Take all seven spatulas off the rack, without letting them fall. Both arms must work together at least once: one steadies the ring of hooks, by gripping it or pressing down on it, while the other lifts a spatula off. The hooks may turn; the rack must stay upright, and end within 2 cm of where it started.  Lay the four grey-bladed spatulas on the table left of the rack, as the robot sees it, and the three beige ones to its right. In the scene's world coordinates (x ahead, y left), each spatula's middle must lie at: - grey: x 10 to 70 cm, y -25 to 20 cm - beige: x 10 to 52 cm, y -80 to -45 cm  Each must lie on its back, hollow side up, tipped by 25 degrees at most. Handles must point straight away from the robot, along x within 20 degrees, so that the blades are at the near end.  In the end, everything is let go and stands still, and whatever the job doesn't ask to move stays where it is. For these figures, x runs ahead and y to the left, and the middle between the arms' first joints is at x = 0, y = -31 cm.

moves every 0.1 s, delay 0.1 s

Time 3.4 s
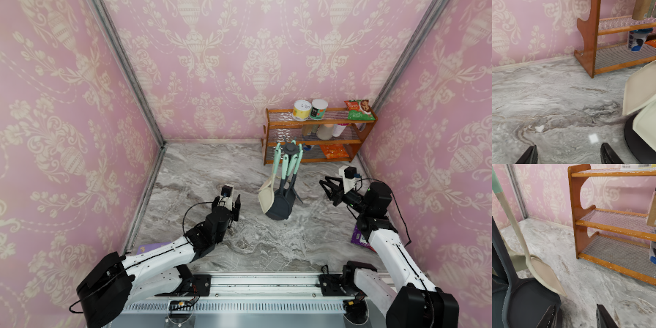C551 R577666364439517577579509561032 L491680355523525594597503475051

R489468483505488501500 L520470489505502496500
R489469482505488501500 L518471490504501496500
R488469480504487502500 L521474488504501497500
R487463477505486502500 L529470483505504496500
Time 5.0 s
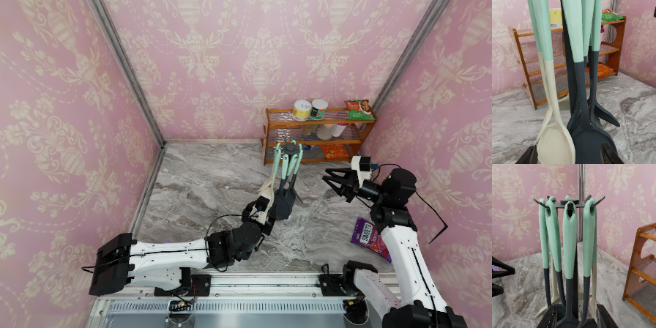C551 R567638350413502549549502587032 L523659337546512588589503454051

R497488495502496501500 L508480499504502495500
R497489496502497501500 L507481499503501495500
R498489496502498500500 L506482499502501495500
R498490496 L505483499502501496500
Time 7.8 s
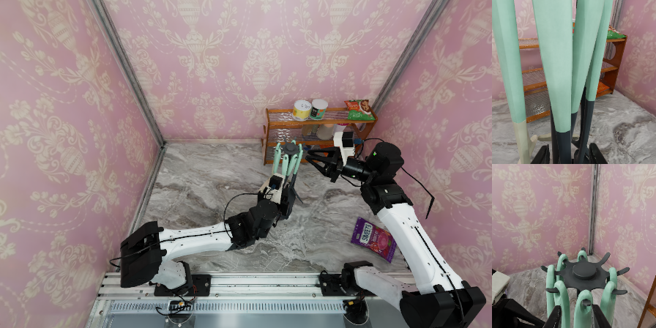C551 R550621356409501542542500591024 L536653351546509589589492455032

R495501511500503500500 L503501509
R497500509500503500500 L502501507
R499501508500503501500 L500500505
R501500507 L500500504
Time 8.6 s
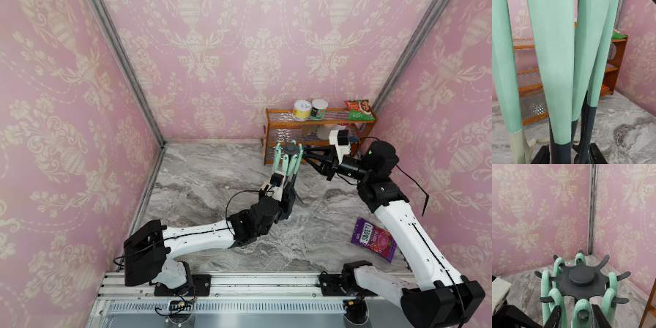C551 R548621358410501543543501590024 L537653353546509588589492455032

R501501504
R500502502
R500502501
R500503500
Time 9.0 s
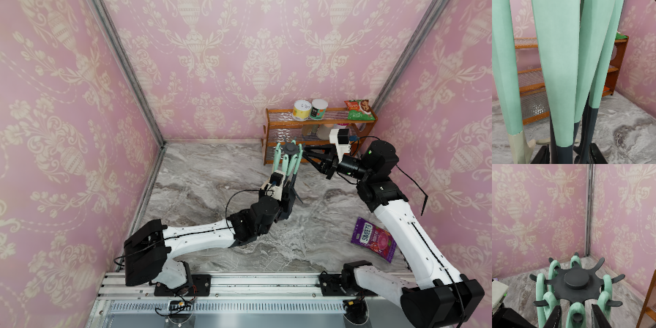C551 R548621359410500544544501590024 L537653353546509588589491455032

R500503500
R500503500
R500503500
R500503500
R500503500
hold
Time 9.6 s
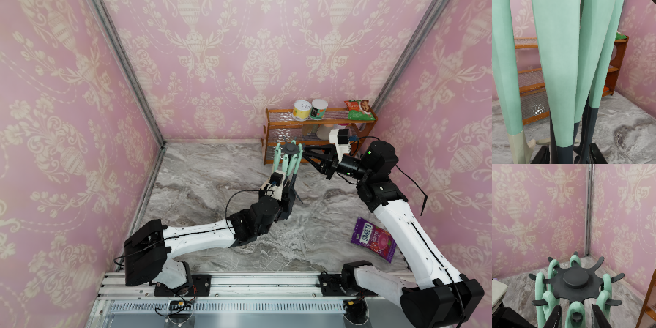C551 R548621359410500544544501590024 L537653353546509588589491455032

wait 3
R501499499
R503498498
R503498498
R502498498
R502498498
R502498498
R501498498
R501498498
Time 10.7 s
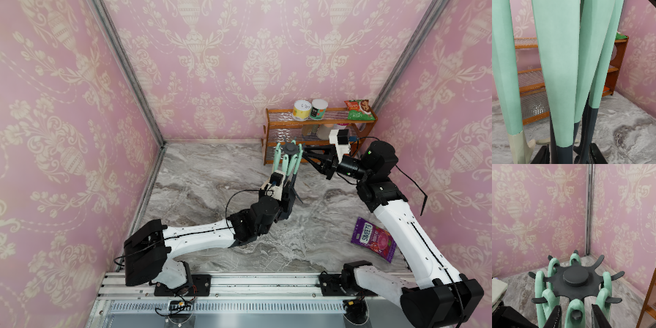C551 R548622359410501544544501590024 L537653353546509588589491455032

R500497498
R501497498
R501496499
R500496499
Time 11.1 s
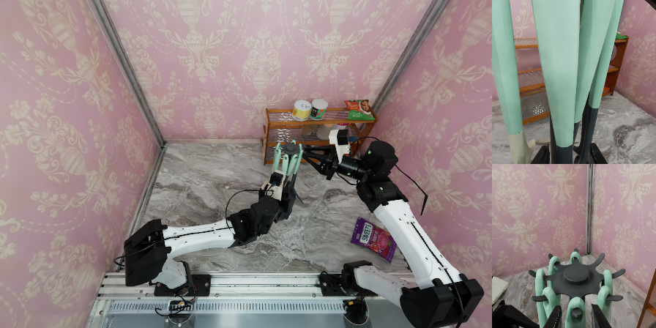C551 R548622359410501544544502590024 L537653353546509588589491455032

R500496499
R500496499
R500496499
R500497499
hold
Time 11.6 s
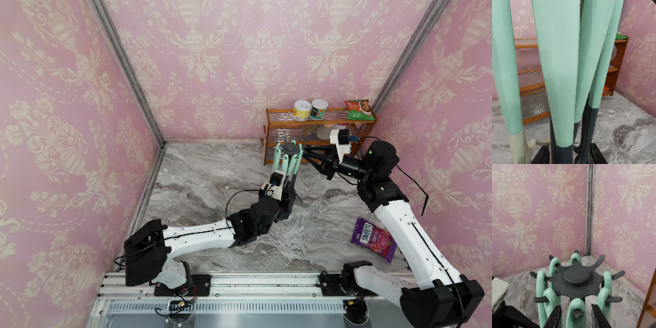C551 R549621359410501544544502590024 L537653353546509588589491455032

hold
hold
hold
R500501501500500499476 L500500500500501500468
R500501500500500500475 L500500500500501500468
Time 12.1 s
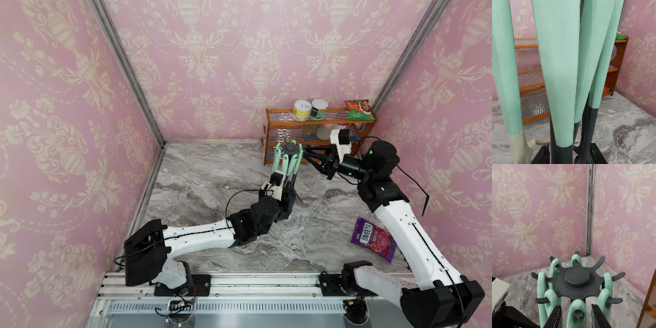C551 R549621359410501544544501590016 L537653353546509589589491455022

R500500500500500500492 L500500500500500500489
L500500500500500500491
L500500500500500500491
L499500500500500500491
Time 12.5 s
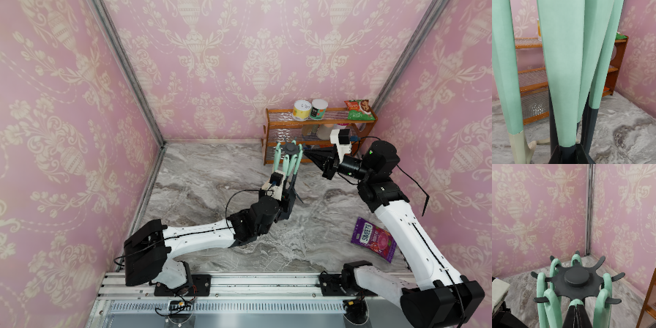C551 R549621359410501544544501590003 L537653353546509588589491455011

L499497499
L499495498
L497492494
L495489490
L490487484
L487485477
L483485467
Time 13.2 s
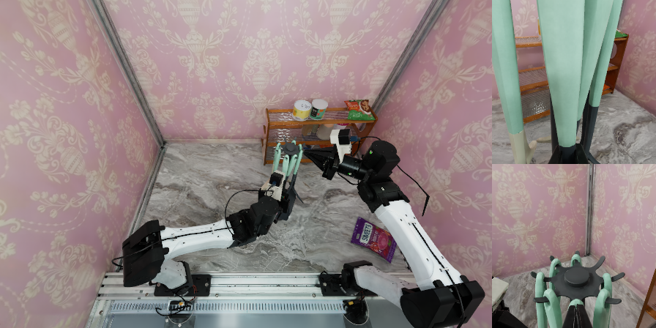C551 R549621358410501544544501590003 L536653352546510588589492455011

L480488462
L479494464
L480502478500497501491
L482506484500496503491
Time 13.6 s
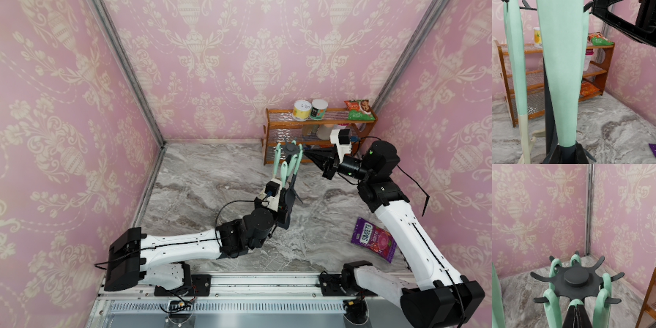C551 R549621359410501544544501590003 L533647340549507587587489452011

L484506486499496503491
L485504485499497502491
L485501487
L485502490
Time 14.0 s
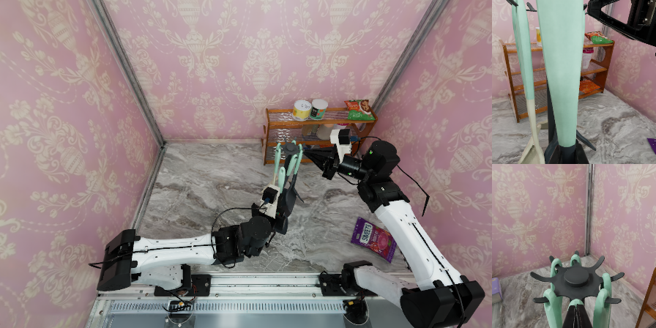C551 R549621359410501544544501590003 L531646335548507587587490453011

L486504491500497502491
L488505491500498502491
L488505491499498502491
L488504492
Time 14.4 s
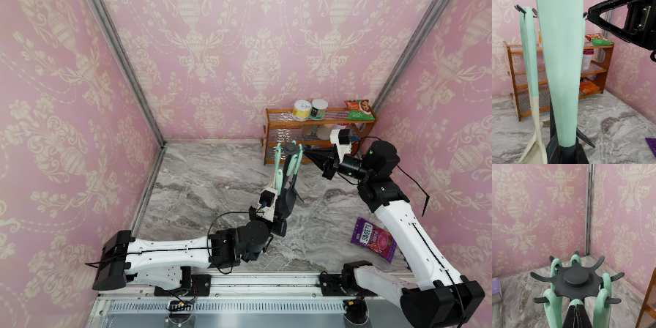C551 R549621359410501544544501590003 L529645333548507588588490453011

L489504494
L491505496
L492505498
L493505498
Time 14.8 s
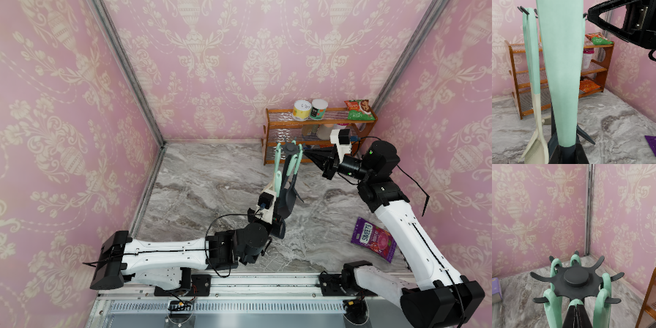C551 R549621359410501544544501590003 L528645331547507588588490453011

L493505498
L493505498
L494504499
L496503500
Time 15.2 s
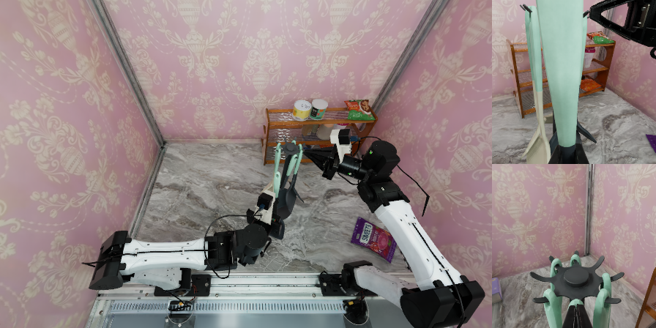C551 R549621359410501544544501590003 L527646331547508588588490454011

L498502500
hold
hold
hold
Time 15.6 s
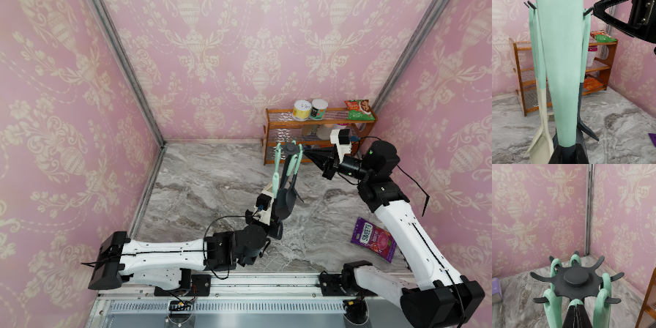C551 R549621359410501544544501590003 L526646331546508588589491455011

hold
R500500500500500500519 L498501497498500501491
R499500500500500500519 L495502495495500501491
R498501502500500500514 L486508499490499503491
R496503505 L477512506485498503491
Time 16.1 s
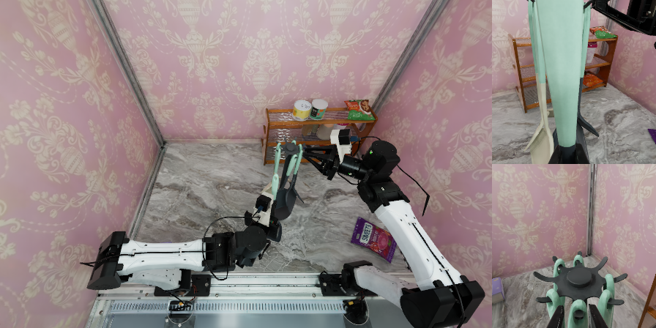C551 R548621358410500543543501590021 L525648330546512588589491455011

R496504506 L471515513483497503491
R494506508 L467519518481497504491
R495507508 L473520516483499505491
R497507508499507499500 L475522515483500505491
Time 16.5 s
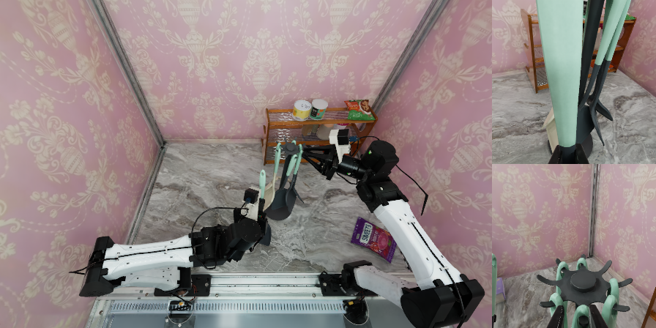C551 R547620358409500541541500591021 L515652334541526587591488461011

R499506506499510499500 L476522515483501505491
R500507505499512499500 L476520516484500504491
R501508503498516499500 L475519516484500504491
R501509502498520499500 L475518516483501503491
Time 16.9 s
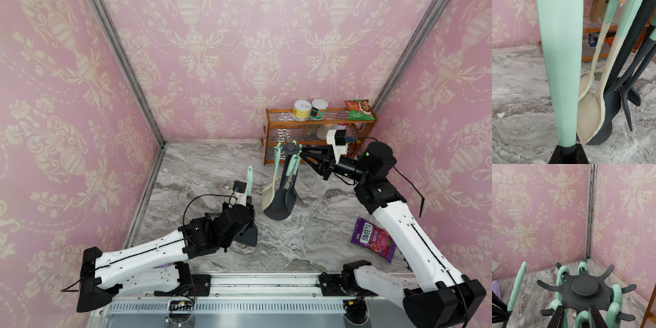C551 R545620358411499545545499589021 L505661340536542583593487467011

R501510503497522499500 L477516515484501503491
R503510505496524499500 L477515514485502503491
R505511508496526498500 L478515513485503503491
R507514511495525498500 L479514513486503503491
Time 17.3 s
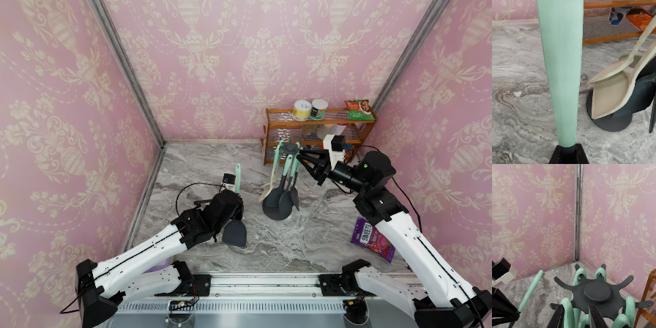C551 R543618354418497557557498582021 L494668346529557577596486474011

R508516512495526497500 L479514514486503504491
R509516512495526497500 L479516514486504504491
R508515511496525497500 L480517515486503504491
R510514510497526497500 L478518514486503505491
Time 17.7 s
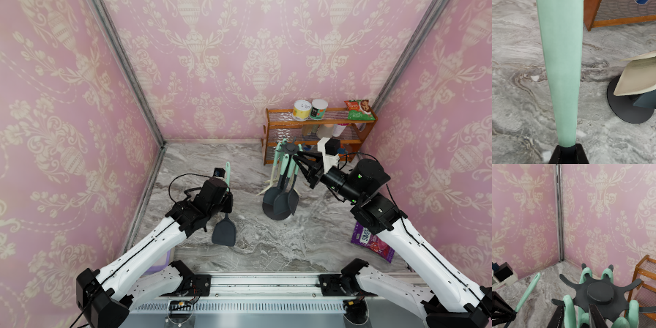C551 R540619353428498569569500572021 L484674351524569568597486480011

R510514510497526497500 L478518515486504504491
R511513509497525497500 L477516515487503504491
R511512509497526497500 L475517515486503504491
R510512510497527497500 L476518515486503504491
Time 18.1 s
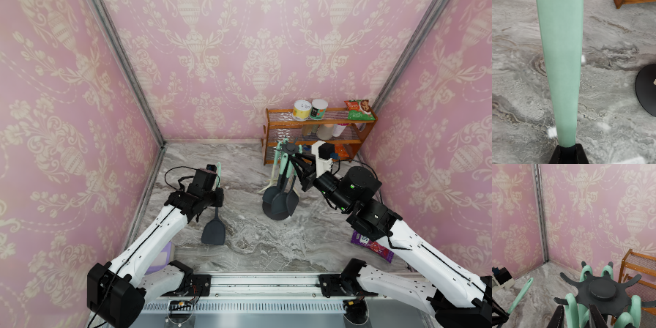C551 R539619353440498580580500560021 L474681356518580558598489486011

R508511510498526497500 L476517515487503503491
R509508510498527498500 L474519514486503503491
R510503509500527499500 L473520514486503503491
R510498507501527500500 L474519514487503503491
